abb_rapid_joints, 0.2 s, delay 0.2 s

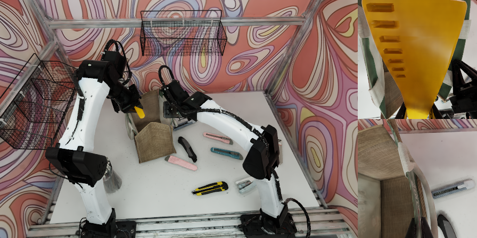R joints 45 120 118 -48 16 35, 426 51 220, 63 24 -74, 13 -97 -20, 7. L joints -11 109 132 -93 15 -34, 375 181 298, 26 -32 -91, 30 -87 39, 25. Camera -110 46 827, 62 -3 -78, -5 -100 0
T_ROB_R: MoveAbsJ [45.2,120.4,118.0,-47.8,16.1,35.2], vmax, fine, tool0;
T_ROB_R: g_MoveTo 7.5;
T_ROB_L: MoveAbsJ [-11.3,109.4,131.5,-92.6,15.0,-34.4], vmax, fine, tool0;
T_ROB_L: g_MoveTo 25.1;

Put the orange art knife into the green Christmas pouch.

T_ROB_R: g_MoveTo 1.4;
T_ROB_L: MoveAbsJ [-11.0,111.3,135.7,-90.7,15.3,-39.3], vmax, fine, tool0;
T_ROB_L: g_MoveTo 15.0;
